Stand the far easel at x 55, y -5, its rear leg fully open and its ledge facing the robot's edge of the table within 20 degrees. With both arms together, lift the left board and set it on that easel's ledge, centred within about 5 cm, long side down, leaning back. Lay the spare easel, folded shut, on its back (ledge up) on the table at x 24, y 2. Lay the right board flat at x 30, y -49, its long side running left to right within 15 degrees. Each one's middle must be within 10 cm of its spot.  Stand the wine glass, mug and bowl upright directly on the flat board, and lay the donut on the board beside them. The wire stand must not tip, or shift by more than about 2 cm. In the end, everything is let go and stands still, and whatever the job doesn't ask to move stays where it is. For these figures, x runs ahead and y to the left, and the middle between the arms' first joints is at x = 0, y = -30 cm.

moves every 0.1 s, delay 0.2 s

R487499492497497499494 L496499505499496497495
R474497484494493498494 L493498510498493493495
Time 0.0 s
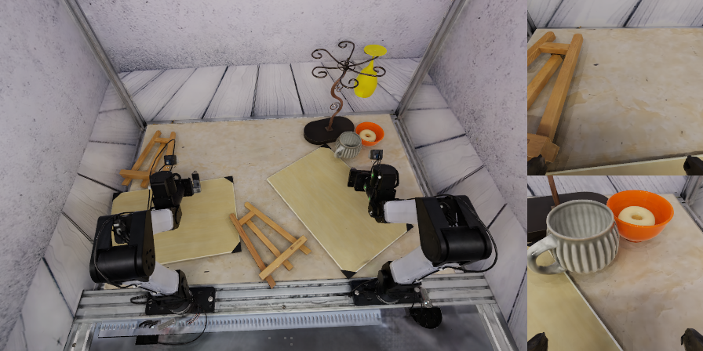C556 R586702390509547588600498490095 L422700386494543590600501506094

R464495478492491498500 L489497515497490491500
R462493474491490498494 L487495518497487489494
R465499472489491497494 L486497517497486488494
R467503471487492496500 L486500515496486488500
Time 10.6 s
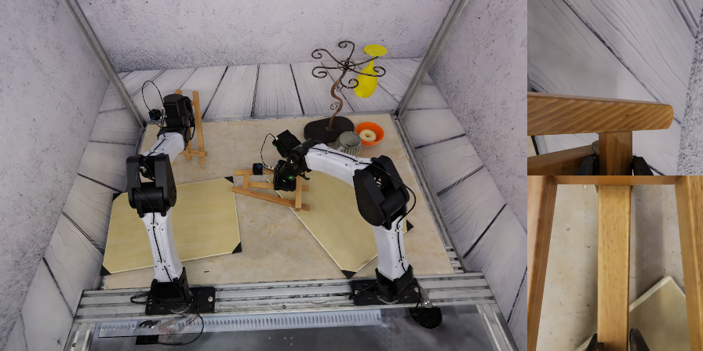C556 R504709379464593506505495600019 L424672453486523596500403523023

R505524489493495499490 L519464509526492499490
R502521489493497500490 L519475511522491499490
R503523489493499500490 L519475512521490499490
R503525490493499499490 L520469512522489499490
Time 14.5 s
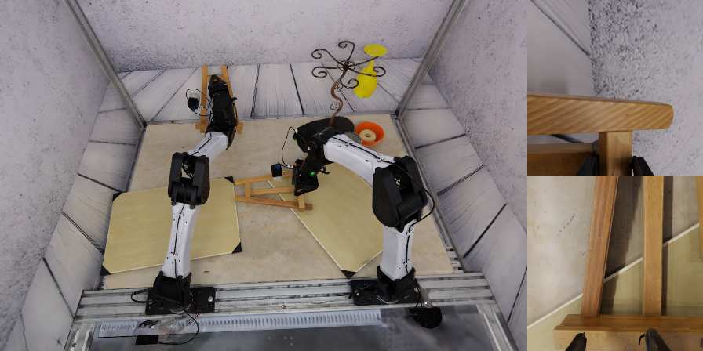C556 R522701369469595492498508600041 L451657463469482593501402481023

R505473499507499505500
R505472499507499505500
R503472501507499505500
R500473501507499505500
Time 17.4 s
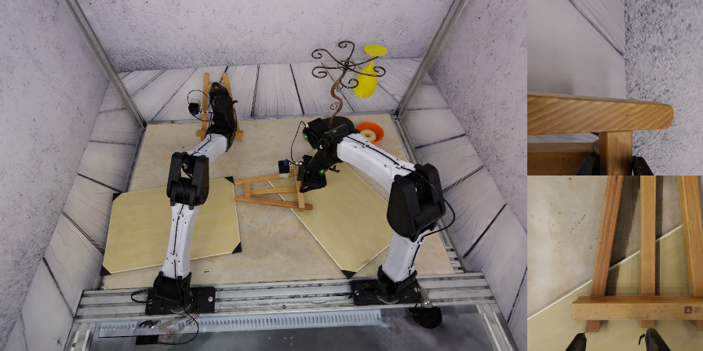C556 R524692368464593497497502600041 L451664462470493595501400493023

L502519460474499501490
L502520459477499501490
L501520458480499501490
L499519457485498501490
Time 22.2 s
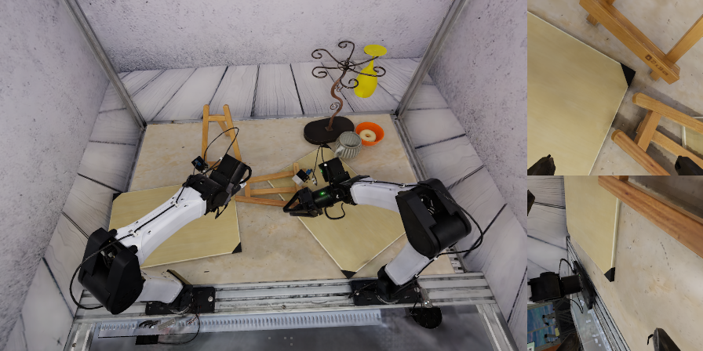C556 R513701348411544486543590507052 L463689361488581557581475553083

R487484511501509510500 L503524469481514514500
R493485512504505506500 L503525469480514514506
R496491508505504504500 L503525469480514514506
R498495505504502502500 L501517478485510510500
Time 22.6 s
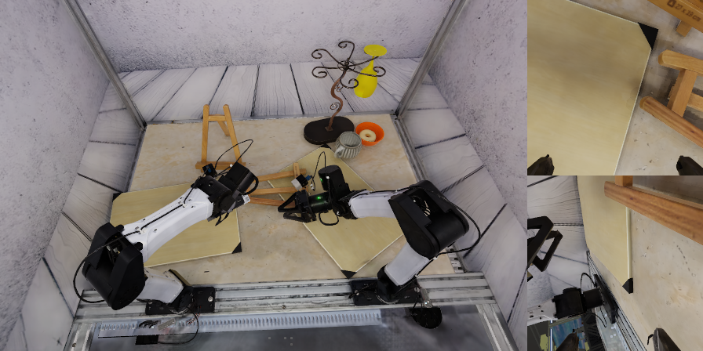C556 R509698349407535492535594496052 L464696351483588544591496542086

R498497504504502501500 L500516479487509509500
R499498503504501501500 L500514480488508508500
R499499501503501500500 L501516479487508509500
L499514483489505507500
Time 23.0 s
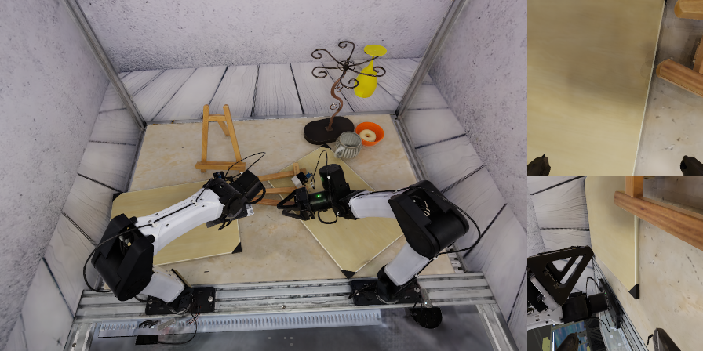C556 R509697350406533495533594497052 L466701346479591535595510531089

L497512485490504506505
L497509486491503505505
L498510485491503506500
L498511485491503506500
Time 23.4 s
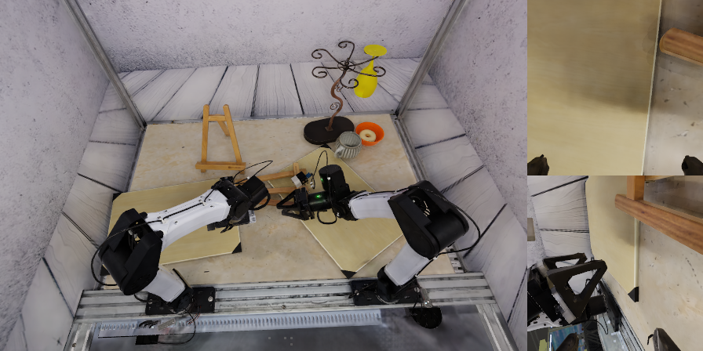C556 R508698350406534496534594498052 L466704342476592530596517524093

L498510486492503505500
L497509487492502505500
L496509486492502505500
L496509487492501505500
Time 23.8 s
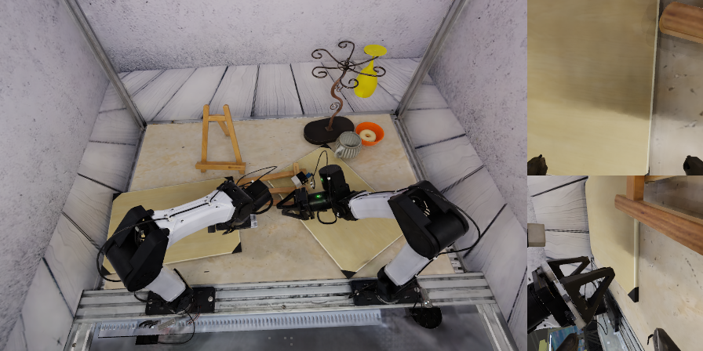C556 R508698350406534496534594498052 L467706340473593527596522519093

L496507489493501504500
L495505491494500503500
L495504492495499502500
L496503492496499502500
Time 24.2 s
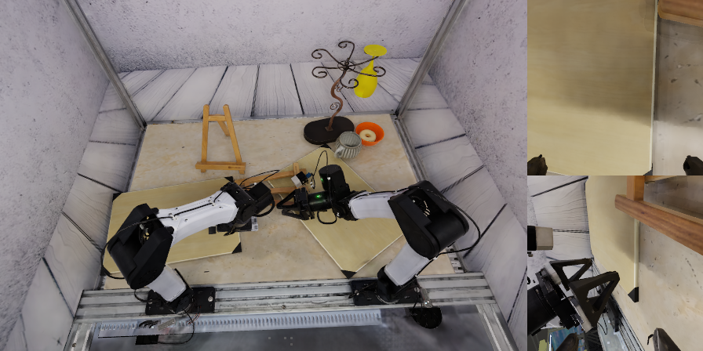C556 R508698350406534496534594498052 L467707339472593525596525516093

L495503493496499502500
L496503494496499502500
L497503495497499502500
L498502497
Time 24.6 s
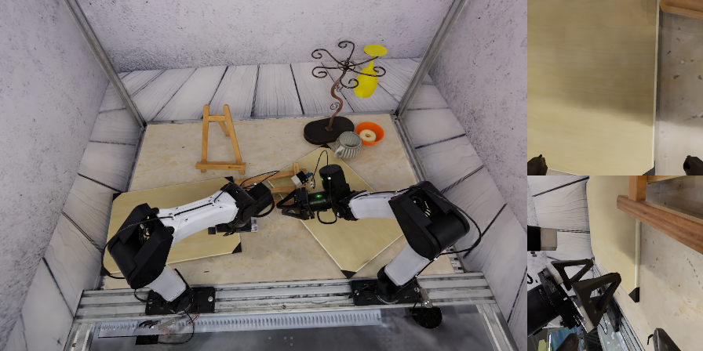C556 R508697350406533496533594499052 L466708338471593523595526515093

hold
hold
hold
hold
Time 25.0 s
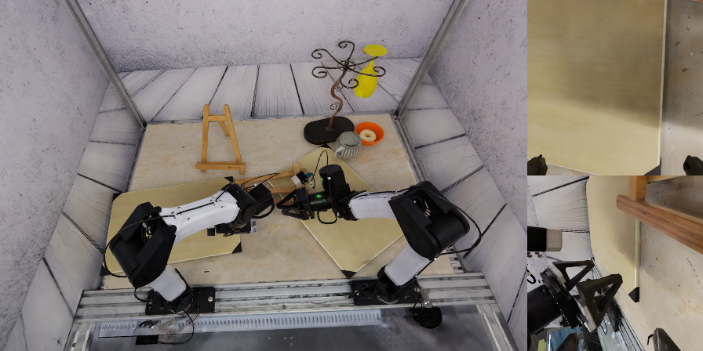C556 R508697350406534496534594499052 L466708336470593520595528514093

L500489505504494494500
L499479509508489489500
L498470514511485485500
L497464519513482482500
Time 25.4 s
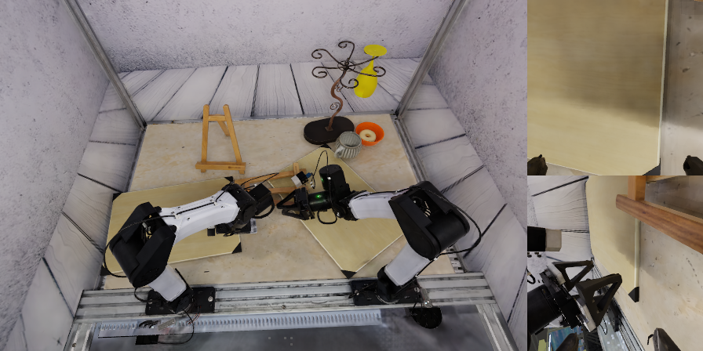C556 R508697350406534496534594499052 L466708336470593520595526517093

L498464523513481482496
L500464527513481482500
L501464530514481482491
L501464533514481482494
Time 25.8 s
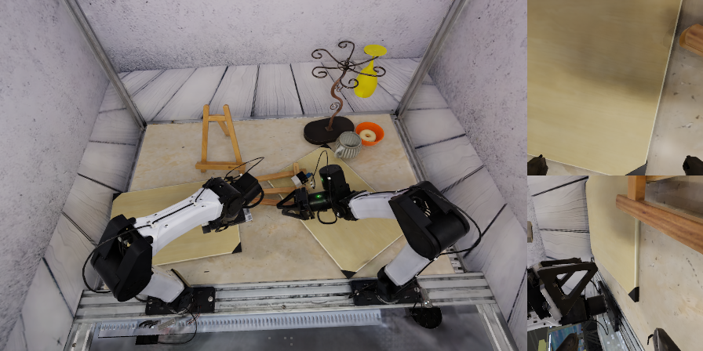C556 R508697350406534496534594499052 L463700341480594526593510536092

L501463536515481482491
L502462540516482482494
L502462543518482481491
L502461546519482481494
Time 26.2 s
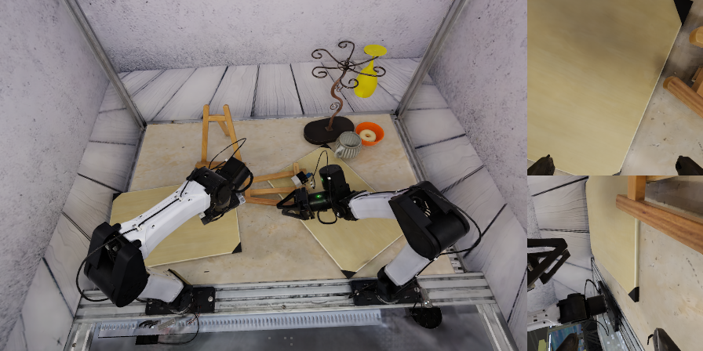C556 R508697350406534496534594499052 L461692349486594532584494554081

L502461549519482481491
L502460551520483481493
L504468541517488485500
L504472542516489486493
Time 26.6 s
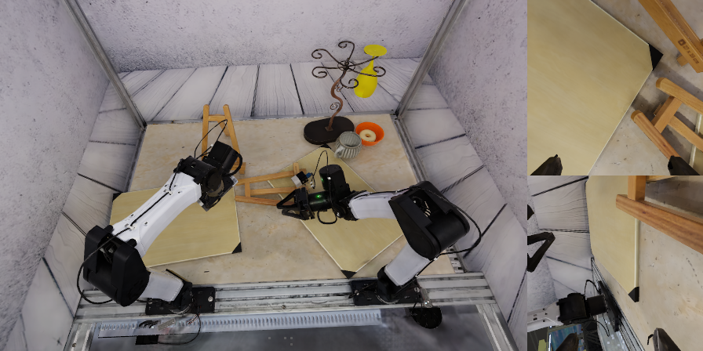C556 R508697350406534496534594499052 L459683361492590544568472568069

L503472545516489485494
L503473542515490487500
L502470546518490486493
L503469549519490485493
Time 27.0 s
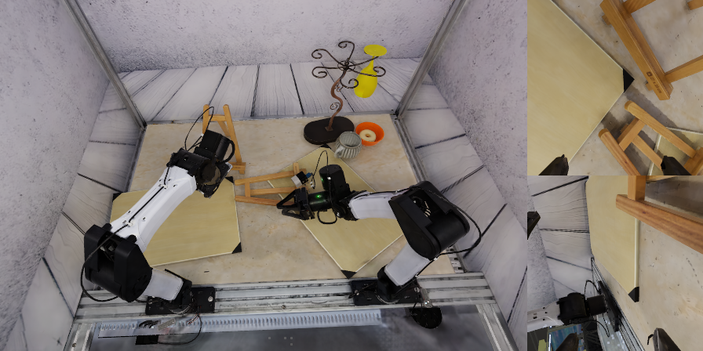C556 R508697350406534496534594499052 L458679369495586550557461572063

L503471545518491487500
L502469550519490486493
L503467553521490485493
L502468548520492486500
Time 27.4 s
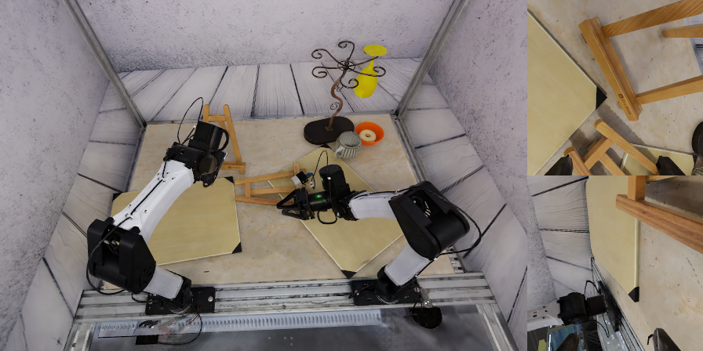C556 R508697350406534496534594499052 L457676380497581559544448573054

L502468551521492485500
L503467554523492484500
L503469548521493486500
L503469548522494486500
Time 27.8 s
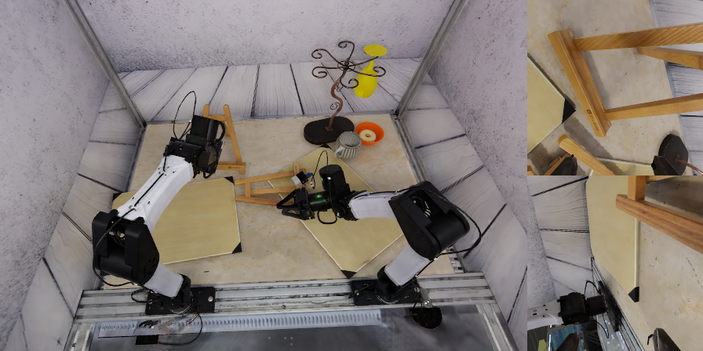C556 R508697350406534496534594499052 L455674390499574567532437571051

L504468545522495486500
L503469544522495487500
L503473537519496489500
L503475532518497490500
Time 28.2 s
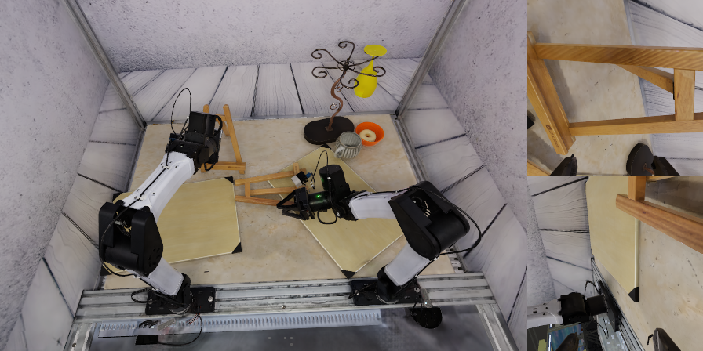C556 R508697350406534496534594499052 L455672400501566575520426564051

L503477529517498491500
L502480526515498492500
L501485524513499493500
L501486521513499493500
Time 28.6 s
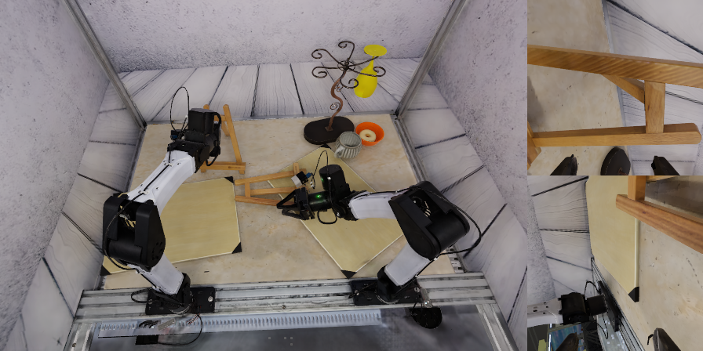C556 R508697350406534496534594499052 L455669407503557582511418557051

L501486520512499494500
L501485520512499494500
L501484519512499494500
L500484516511500496500
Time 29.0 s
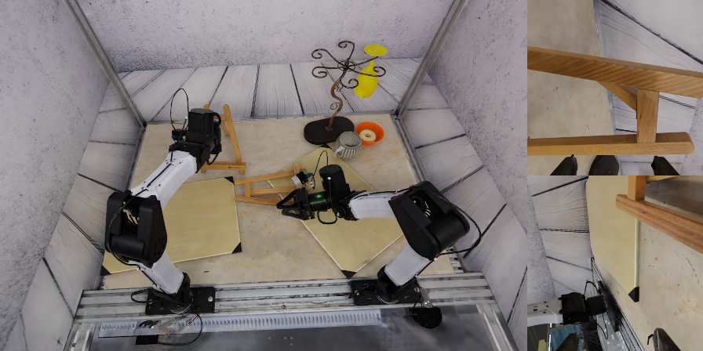C556 R508697350406534496534594499052 L456670411504553585506415552051

L500484513510500497500
L500484511509500498500
L500486509508500498500
L499487509507500498500
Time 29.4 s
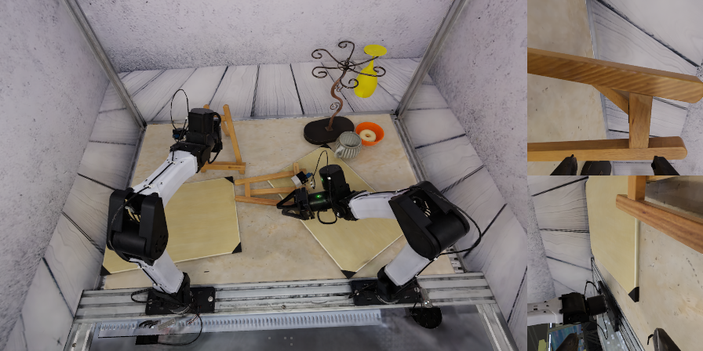C556 R508697350406534496534594499052 L456669413505550587504413550051

L499488508507500499500
L499488508506500499500
L500490506505500499500
L500493504503501500500
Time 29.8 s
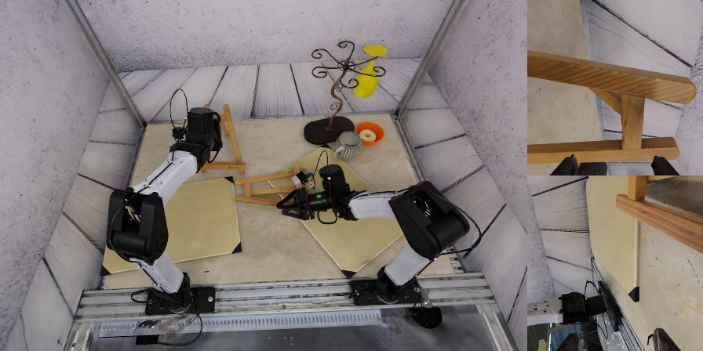C556 R508697350406534496534594499052 L456668414505547588503412547051

L501496502
L501498501
hold
hold
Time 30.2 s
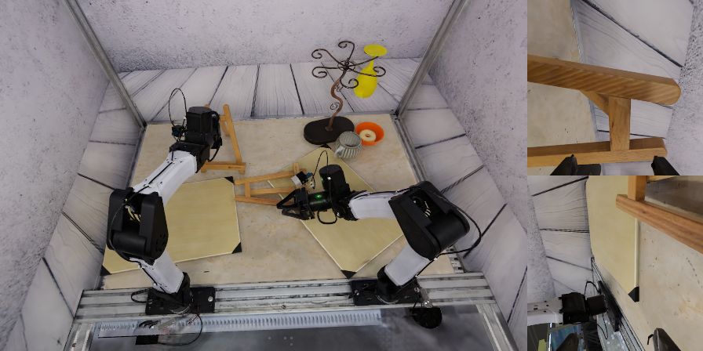C556 R508697350406534496534594499052 L456666415505544589502410544051

hold
hold
hold
L501504510
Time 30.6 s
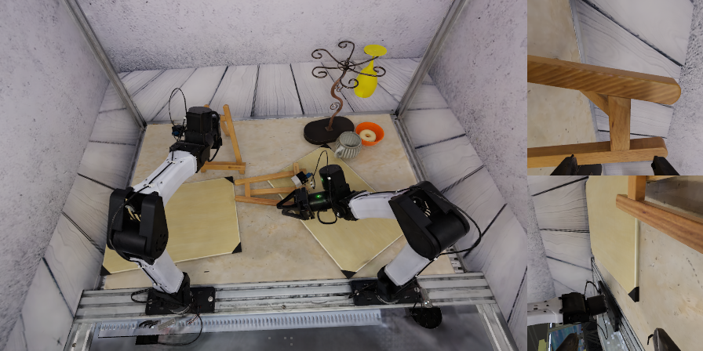C556 R508697350406534496534594499052 L456666415506544589503410544051

L503509520
L504511527
L503508528
L502500522503500499500
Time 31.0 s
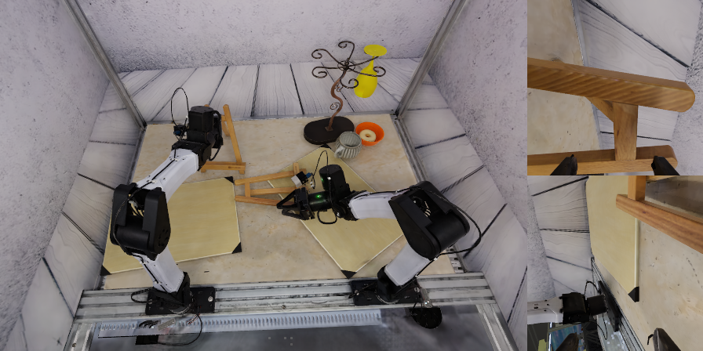C556 R508697350406534496534594499052 L456669418506546589504411546051

L501495517504500499500
L501494511503500499500
L501493509503500499500
L500492507503500499500
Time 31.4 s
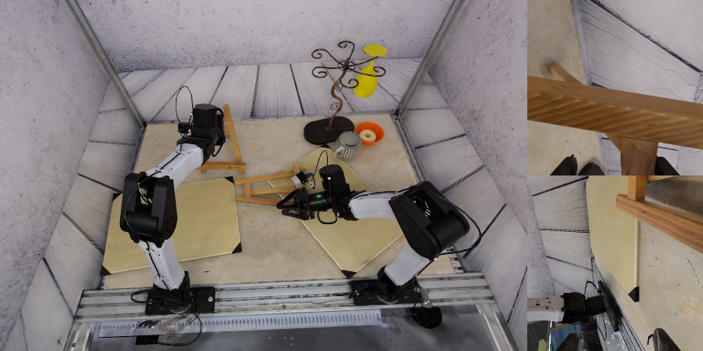C556 R508697350406534496534594499052 L457673425506547588504412546051

L500492506
L500493505
L500493505
L500493504
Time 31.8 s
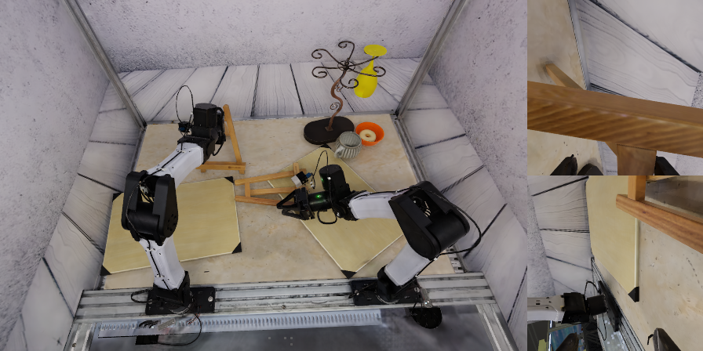C556 R508697350406534496534594499052 L457673426506546589504411546051

L500493504
L500494503502500499460
L500496502501500499460
L500499501500500500468
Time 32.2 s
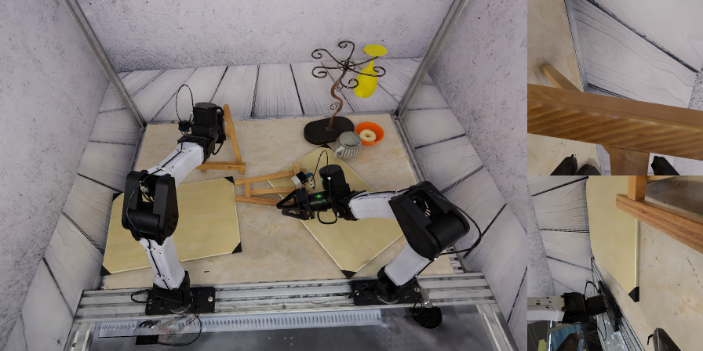C556 R508697350406534496534594499052 L457672427506544589503410544033

L499505499498500500482
L499505499498500500482
L499503499499500500482
L499490503500499500490
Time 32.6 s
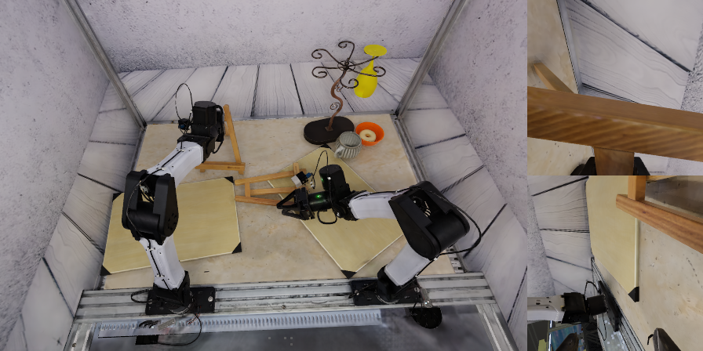C556 R508697350406534496534594499052 L457671427507543590503410543019

L499478508501497500490
L497472522503496500490
L495469533505494500490
L494473528506495500490
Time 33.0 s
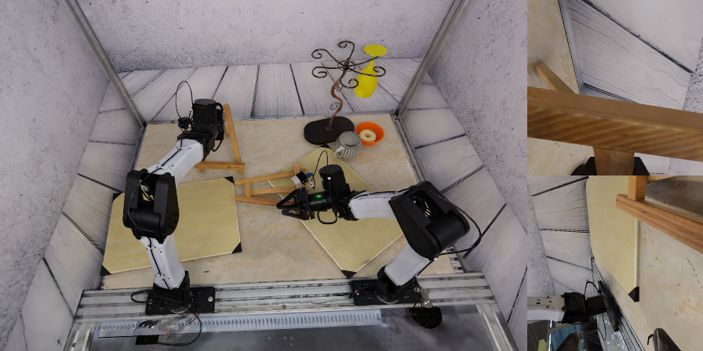C556 R508697350406534496534594499052 L457670429506545589503411545019

L491480530506494500490
L490485533505494500490
L491484538506494499490
L491485540506494499490
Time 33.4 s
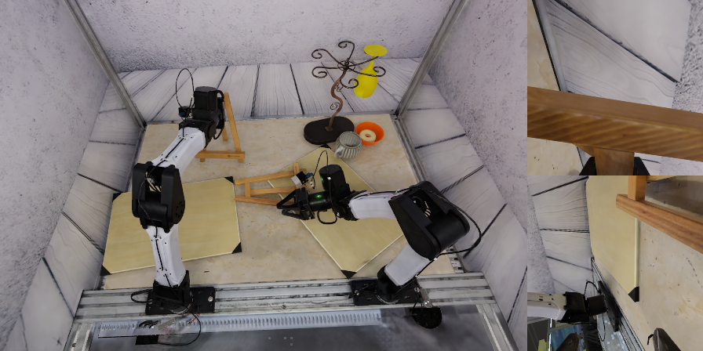C556 R508697350406534496534594499052 L456666440503543590502410543019

L491486540506494499490
L492486534506494500490
L493488533506495500490
L495490533505496500490
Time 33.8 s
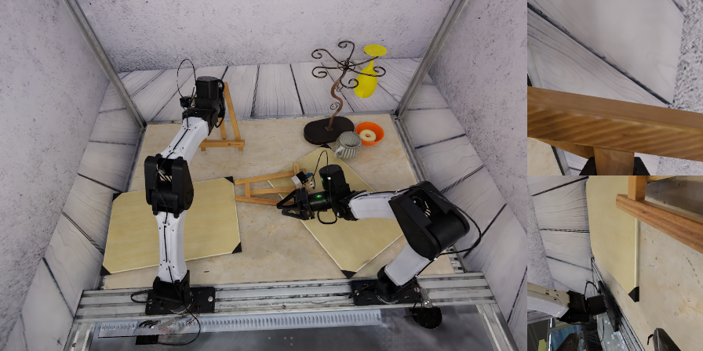C556 R508697350406534496534594499052 L454666455500540592500408540019

L495498524503497500490
L495507512500497500490
L495511490494498500490
L495514479490498500490
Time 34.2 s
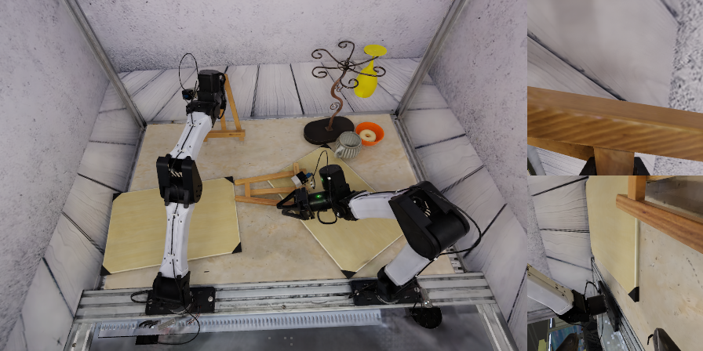C556 R508697350406534496534594499052 L454666463499536593500407536019

L495515468486498500490
L496516459481498501490
L497518455479499502490
L498519452478499502490
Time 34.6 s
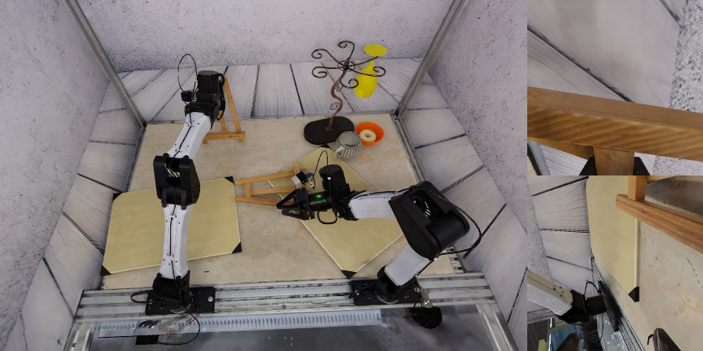C556 R508697350406534496534594499052 L453666460499539592498408539019

L498521450480499502490
L498522449481499502490
L498522450485499502490
L498522451488499502490
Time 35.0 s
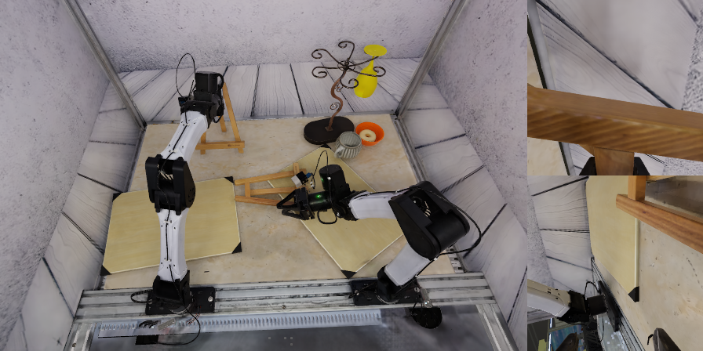C556 R508697350406534496534594499052 L454666449499551586498414551019

L497522455492499502490
L498520460496498502490
L497518467500498501490
L497518467500498502490
